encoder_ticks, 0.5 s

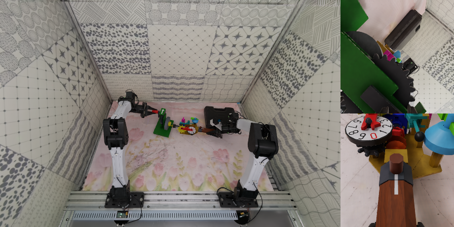R joints -7 118 74 -38 -61 -82, 401 -206 72, 17 86 -47, 98 -19 1, 32. L joints 2 133 116 -57 67 -56, 499 169 166, 14 -92 -36, 66 -19 73, 20. Camera -116 76 888, 64 -1 -77, 0 -100 2
1971,3394,2891,1620,1349,1112,32,2069,3562,3373,1405,2812,1415,20

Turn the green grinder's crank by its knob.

1889,3319,2912,1531,1334,1136,0,2066,3569,3366,1416,2814,1395,46
